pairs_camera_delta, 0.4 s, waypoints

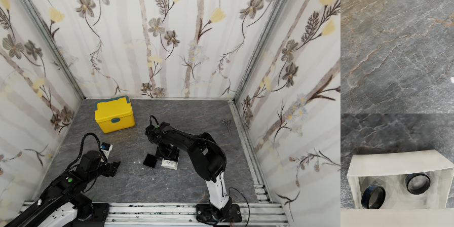R -6 247 861, 16 69 71, 97 4 -26, 72. L -299 240 815, 21 -6 97, 95 24 -19, 82. Camera 886, 1 -64 -77

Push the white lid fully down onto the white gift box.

R: position x=+2 y=+11 z=+9 rotation rx=-0.7 ry=+0.4 rz=-0.4 grip=-3 | L: position x=+0 y=+0 z=+0 grip=+1
